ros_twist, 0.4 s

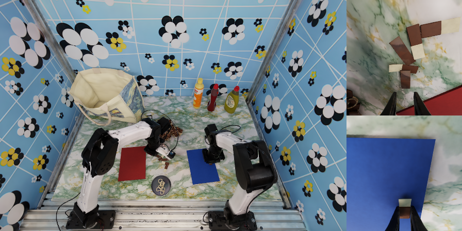R 272 -250 18, 0 0 -100, 13 -99 -1, 13. L 313 45 36, 0 1 -100, -88 48 1, 24. Camera -120 -60 886, 63 1 -77, 1 -100 -1

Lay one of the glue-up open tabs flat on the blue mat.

right_twist: {linear: {x: 0.000, y: 0.000, z: 0.000}, angular: {x: 0.00, y: 0.00, z: 0.00}}
right_gripper: {position: 0.027}
left_twist: {linear: {x: -0.001, y: -0.003, z: -0.002}, angular: {x: -0.01, y: 0.00, z: -0.01}}
left_gripper: {position: 0.024}
